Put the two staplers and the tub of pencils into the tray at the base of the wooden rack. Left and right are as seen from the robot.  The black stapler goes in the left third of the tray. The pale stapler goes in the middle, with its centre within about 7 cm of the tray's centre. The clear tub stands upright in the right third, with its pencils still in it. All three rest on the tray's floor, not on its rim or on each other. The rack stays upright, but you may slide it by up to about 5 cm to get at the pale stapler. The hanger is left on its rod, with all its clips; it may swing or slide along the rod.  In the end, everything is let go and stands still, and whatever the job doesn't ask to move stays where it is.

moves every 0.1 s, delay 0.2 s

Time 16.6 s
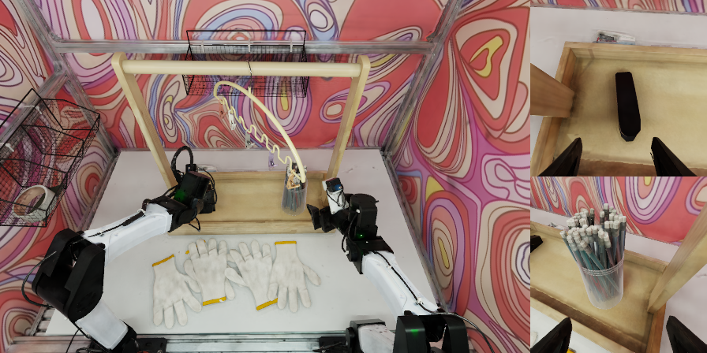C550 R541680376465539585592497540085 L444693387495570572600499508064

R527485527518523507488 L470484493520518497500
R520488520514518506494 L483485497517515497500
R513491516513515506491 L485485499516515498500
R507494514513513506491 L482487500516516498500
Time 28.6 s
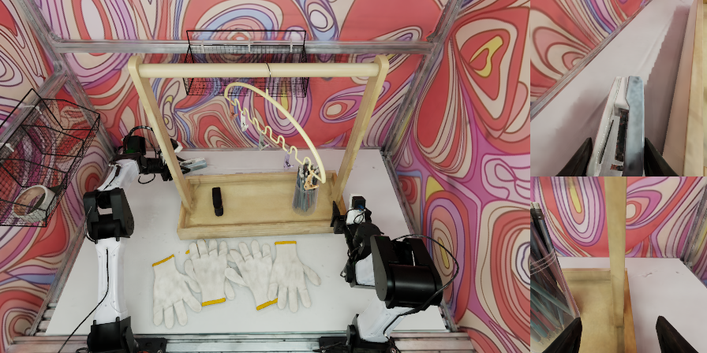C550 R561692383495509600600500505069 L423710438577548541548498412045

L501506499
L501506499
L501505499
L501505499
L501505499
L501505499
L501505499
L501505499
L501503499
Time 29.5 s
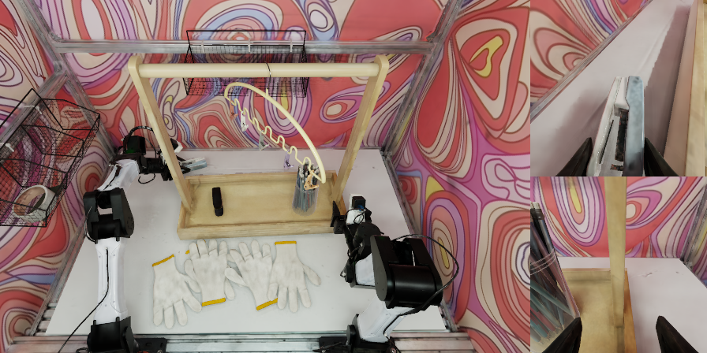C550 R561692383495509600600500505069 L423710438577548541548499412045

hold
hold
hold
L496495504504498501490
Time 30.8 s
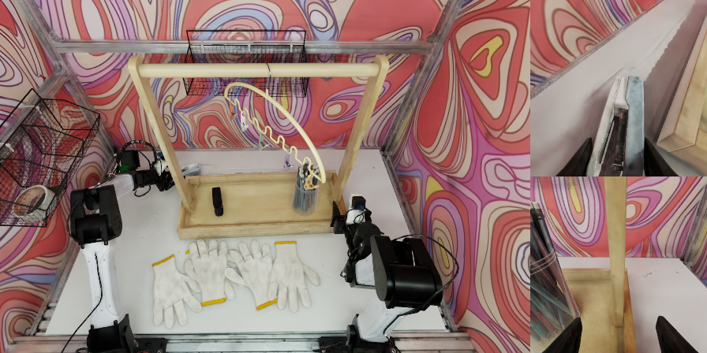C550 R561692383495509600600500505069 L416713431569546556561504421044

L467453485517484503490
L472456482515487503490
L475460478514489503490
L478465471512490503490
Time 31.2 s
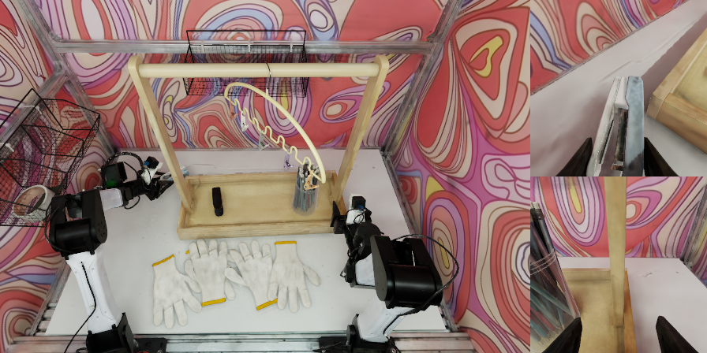C550 R561692383495509600600500505069 L408710422561541568571508430044

L480468479511492503490
L483469478511493503490
L485471475510494502490
L488474466509495502490
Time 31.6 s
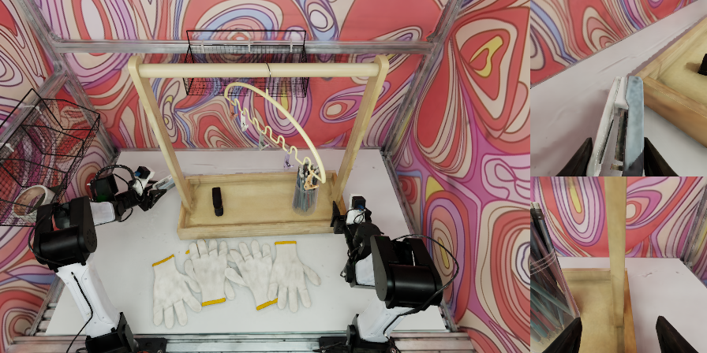C550 R561692383495509600600500505069 L405707411557539572576510435044

L489473474509496502490
L491473474509497502490
L493474471508498502490
L495477464507498502490
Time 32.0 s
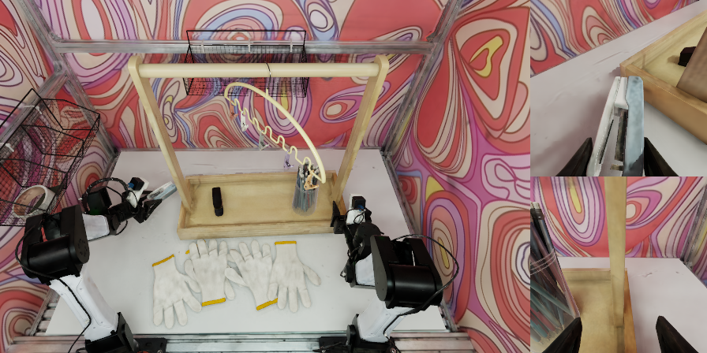C550 R561692383495509600600500505069 L403707399555538574578509438044

L495478472507498502490
L498480472506499503490
L501482469505500503490
L503484462504501502490
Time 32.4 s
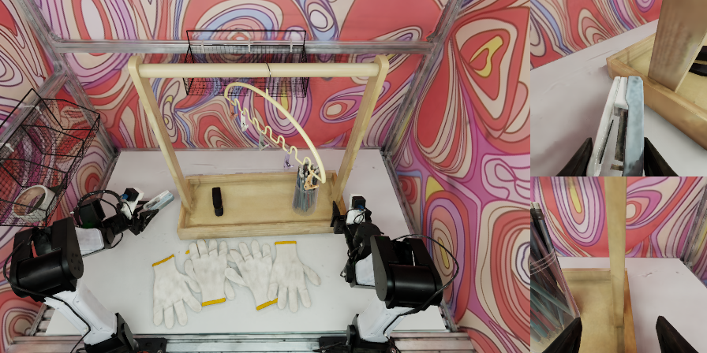C550 R561692383495509600600500505069 L404705387555537575579506439044

L502485469503501502490
L506487469502501502490
L511488467500502503490
L516488461499502503490
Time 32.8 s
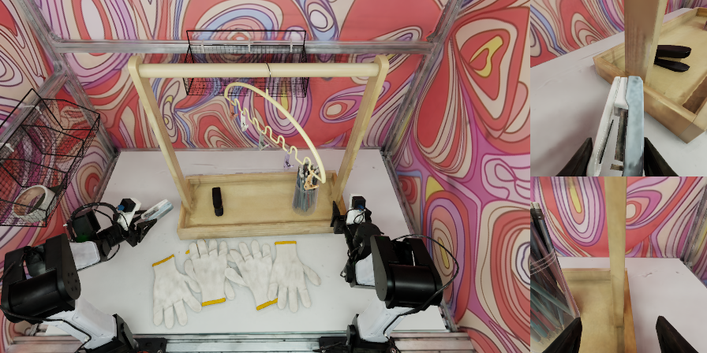C550 R561692383495509600600500505069 L406703376557536574578507438044

L510489472500501503490
L517490479500502505490
L526491483500503507490
L527490485500502508490
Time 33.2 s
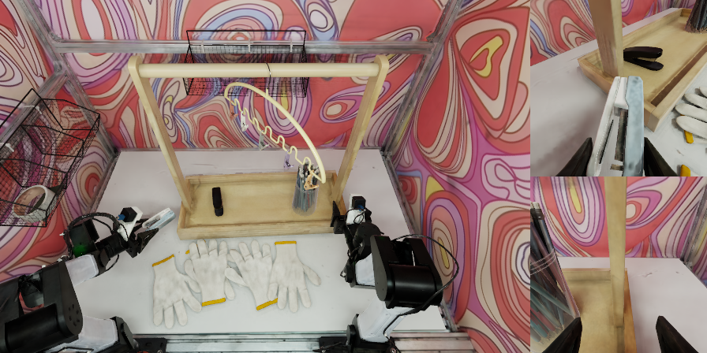C550 R561692383495509600600500505069 L411699366558537572576507435044

L530489494500501508490
L528490503499499507490
L532492508499498506490
L517491509500496505490
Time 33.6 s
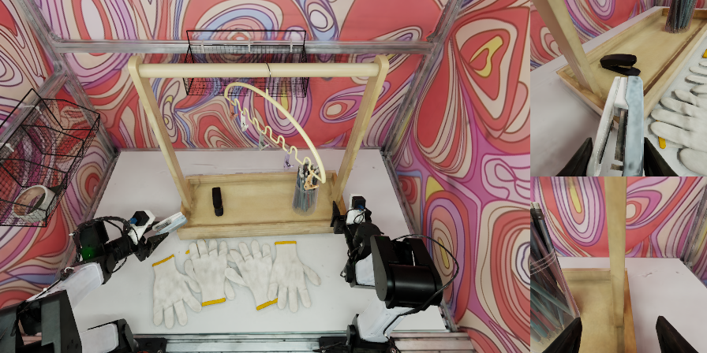C550 R561692383495509600600500505069 L422696362562540567569512429044

L515487515501495504490
L517483521502495504490
L528479524503498503490
L522480523503497503490
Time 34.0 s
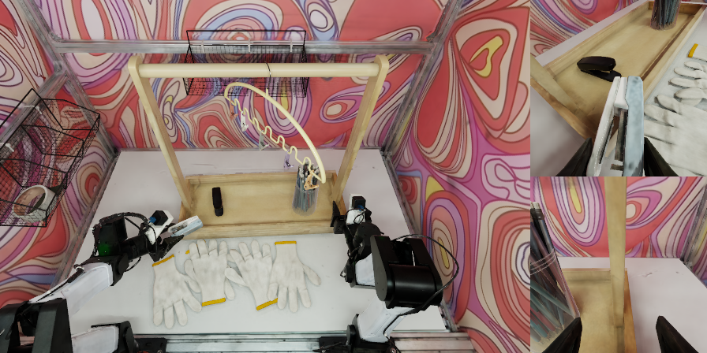C550 R561692383495509600600500505069 L433697361565545562565510425044

L520482525503496502490
L523482527503497502490
L530482529502499502490
L524481526504498501490
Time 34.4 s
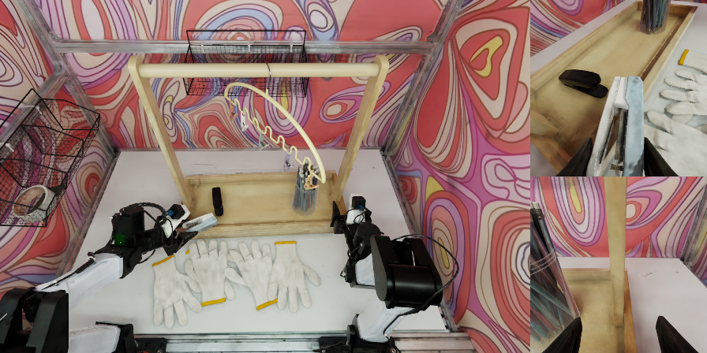C550 R561692383495509600600500505069 L444696363567548556560508421044

L523483527503498501490
L525486528502499501490
L532487531502501501490
L524486526
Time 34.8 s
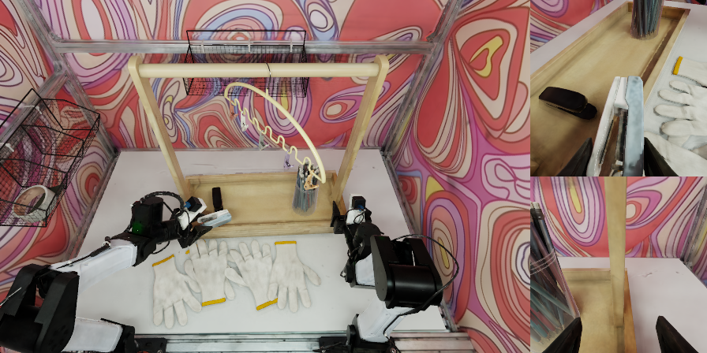C550 R561692383495509600600500505069 L455696368570551550555506417044

L523488526502499501490
L524491529500500502490
L531492534499502502490
L522492527
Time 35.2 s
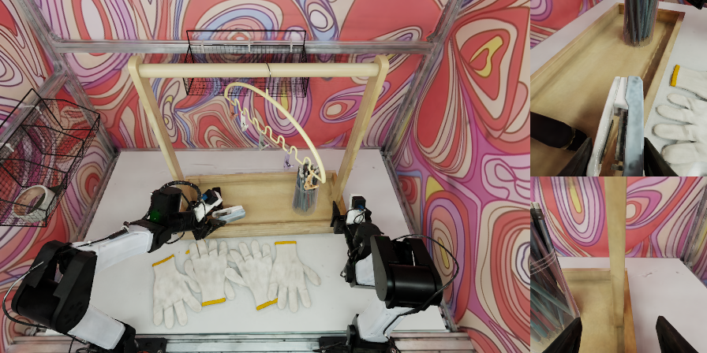C550 R561692383495509600600500505069 L465696373573553544550504413044

L521494525501500501490
L522497527500501501490
L530498534499502501490
L522494527
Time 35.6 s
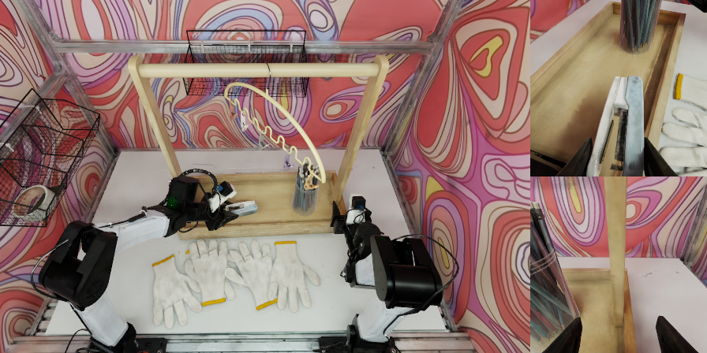C550 R561692383495509600600500505069 L475698380574556538545501411044

L521495526501502500490
L522497527501503500490
L529500535502504500490
L523499527502503500490
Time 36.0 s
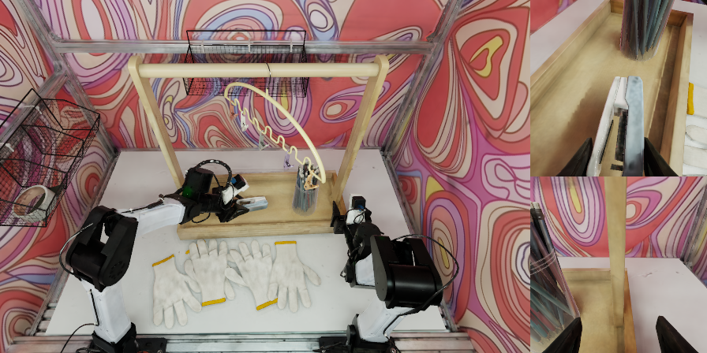C550 R561692383495509600600500505069 L483701387575558533541498409044

L519501521503503500490
L515502518503502500490
L515503520504502500490
L514503518504502500490
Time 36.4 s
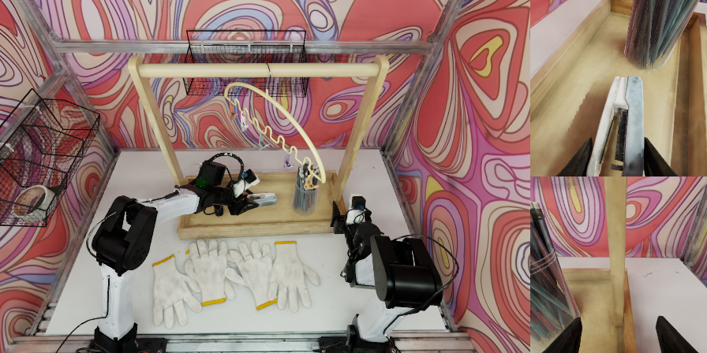C550 R561692383495509600600500505069 L490705394576558528538496407044

L512500516504502500490
L508494513505501499490
L505493511505500499490
L504494510505500499490
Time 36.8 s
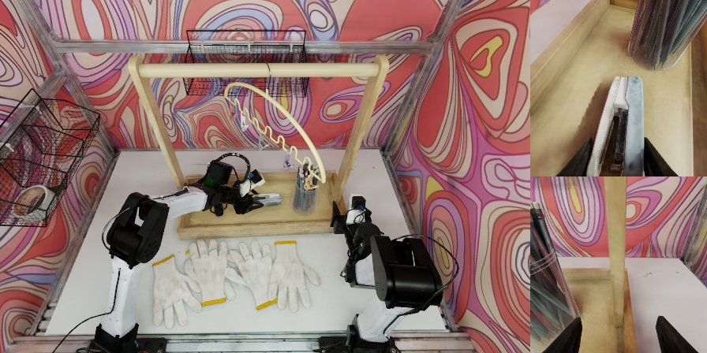C550 R561692383495509600600500505069 L494711398576559526535495407044

L504497511505500500490
L504499511505500500490
L503501511505499500490
L502503510505499501490
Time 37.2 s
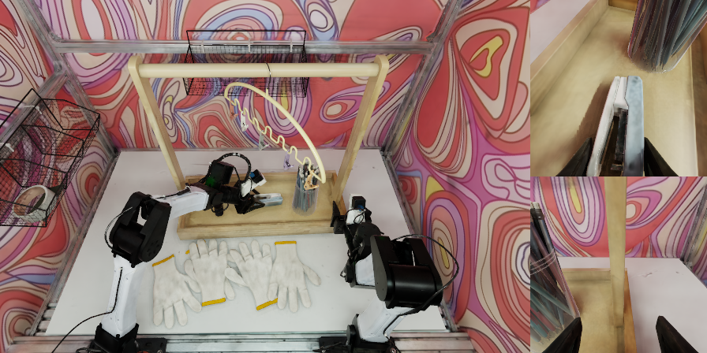C550 R561692383495509600600500505069 L495711398577558525534495406044

L501503510504498501490
L500502509504498502490
L499502508503498502490
L498502508503497503490
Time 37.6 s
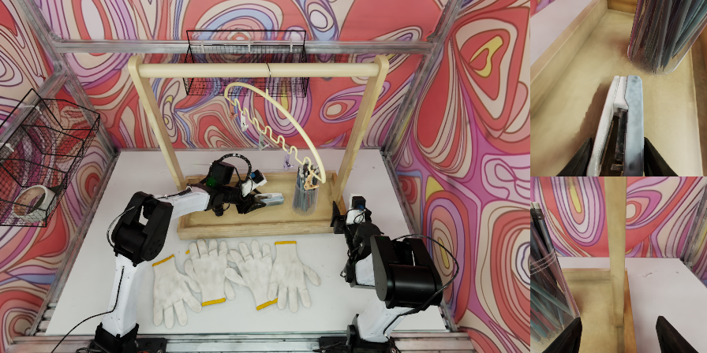C550 R561692383495509600600500505069 L496712399579557525533495406044

L498502508503497503533
L498502508503497503533
L498502508503498502529
L499498507503498501500
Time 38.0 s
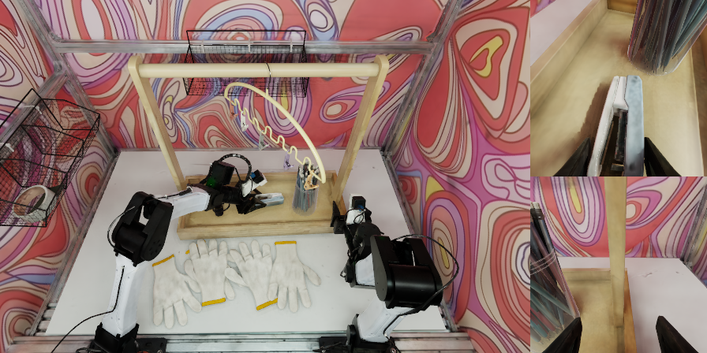C550 R561692383495509600600500505069 L496712399578557525533496406061

L499495506503499500500
L500494504
L500494503
L500495502
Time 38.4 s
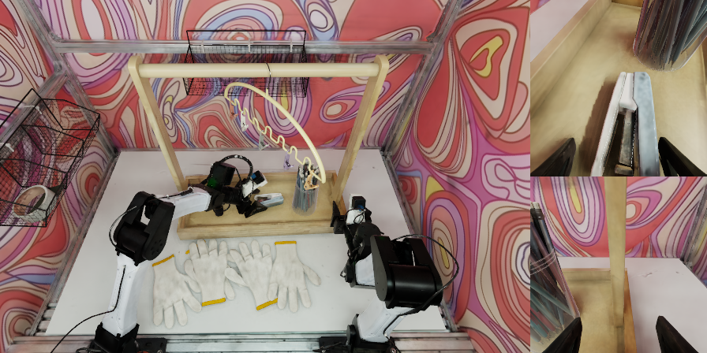C550 R561692383495509600600500505069 L496713400577558527535497406076

L500496501
L500496501
L500497500
L500497500
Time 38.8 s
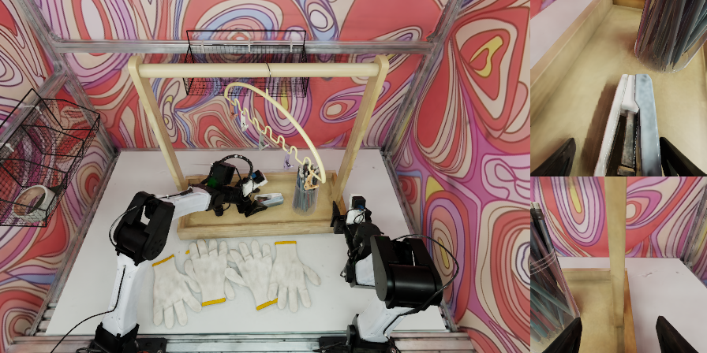C550 R561692383495509600600500505069 L496713401577558528535498406076

L500497499
L500498499
L500498499
L500498499
L500498499
L501498499
L501498499
L500498499
hold
hold
L501498499
L500498499
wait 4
L497490497498500501500
L493482494497500501500
L490464493
L488450494499500501500
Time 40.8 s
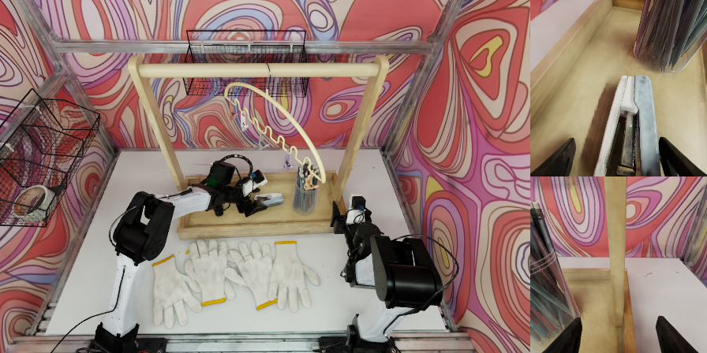C550 R561692383495509600600500505069 L496712400577558527534498406076

L486446497500500500500
L484447500501500500500
L487469500
L491491498497500502500
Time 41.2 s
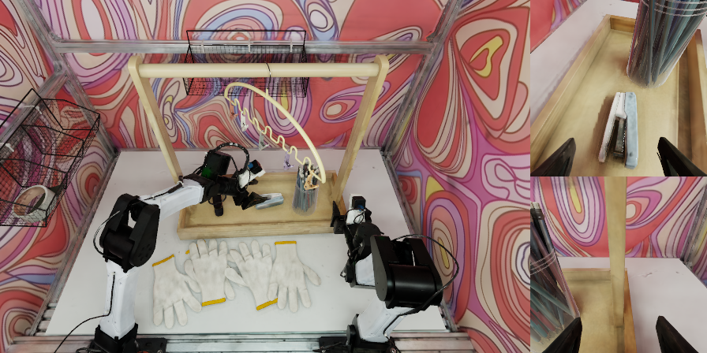C550 R561692383495509600600500505069 L494696399578556528534499406076

L494506497496500503500
L496510498496500503500
L496508500497499502500
L497507501
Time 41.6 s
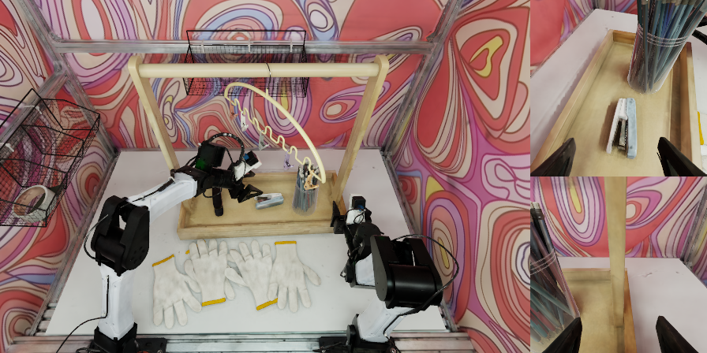C550 R561692383495509600600500505069 L492689399578556528534500406076

L497506501
L498505502
L498504502
L498503503
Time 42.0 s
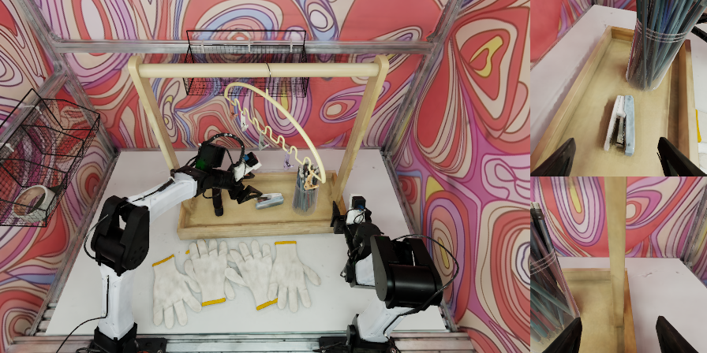C550 R561692383495509600600500505069 L491690398578557527534499406076

L499503503
L500503502
L500504502
L500504501
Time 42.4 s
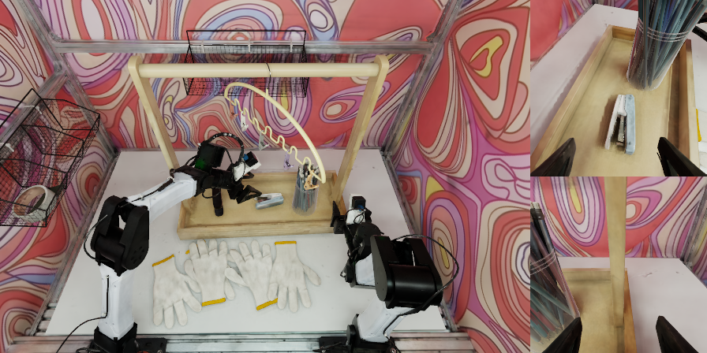C550 R561692383495509600600500505069 L491689398577557527534498406076

L500504501
L500504501
L500504501
L500503501
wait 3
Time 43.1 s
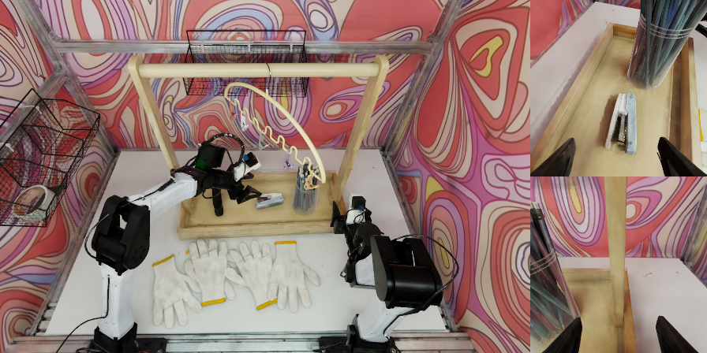C550 R561692383495509600600500505069 L491691399577558527535498406076

hold
hold
hold
hold
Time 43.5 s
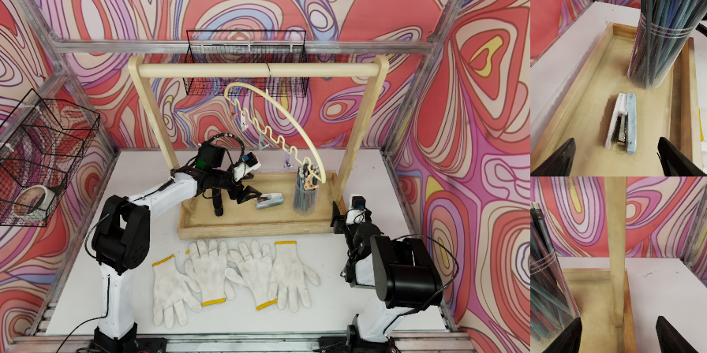C550 R561692383495509600600500505069 L491691399577558527535498406076

hold
hold
hold
hold
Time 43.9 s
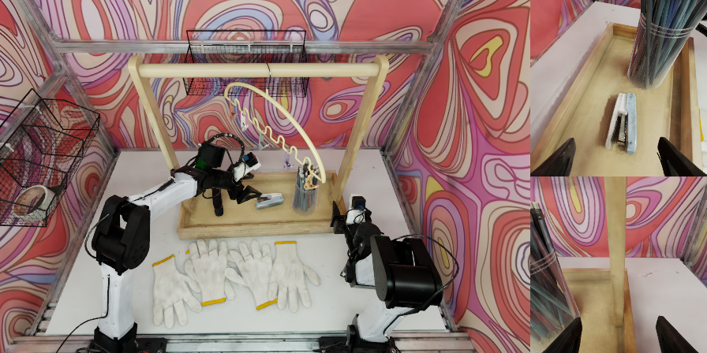C550 R561692383495509600600500505069 L491691399577558527535498406076

hold
hold
hold
hold
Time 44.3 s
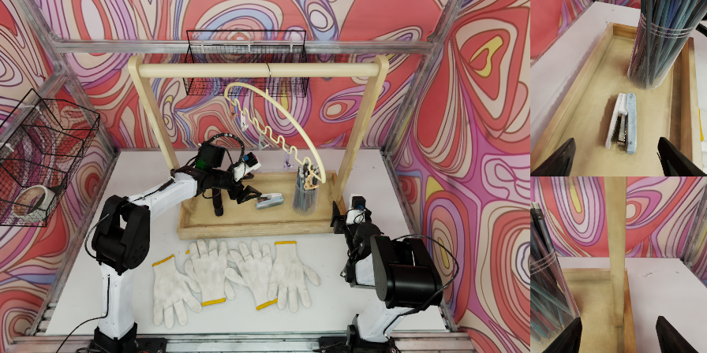C550 R561692383495509600600500505069 L491691399577558527535498406076

done
